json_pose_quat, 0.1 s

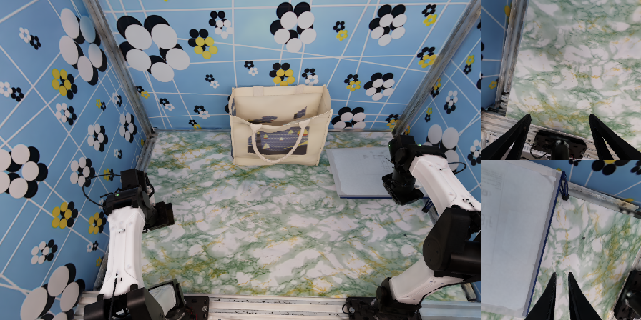R 298 -399 141, 2 -31 -95, -97 -25 6, 16. L 214 368 153, 24 7 -97, 28 -96 1, 83. Camera -120 77 893, 61 4 -79, 1 -100 -4
{"right": {"position": [0.298, -0.399, 0.141], "rotation": [0.118, 0.784, -0.600, 0.105], "gripper": 0.016}, "left": {"position": [0.214, 0.368, 0.153], "rotation": [0.016, -0.982, -0.143, -0.126], "gripper": 0.083}}

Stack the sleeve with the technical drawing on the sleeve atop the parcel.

{"right": {"position": [0.293, -0.410, 0.177], "rotation": [0.127, 0.811, -0.537, 0.196], "gripper": 0.015}, "left": {"position": [0.214, 0.369, 0.153]}}
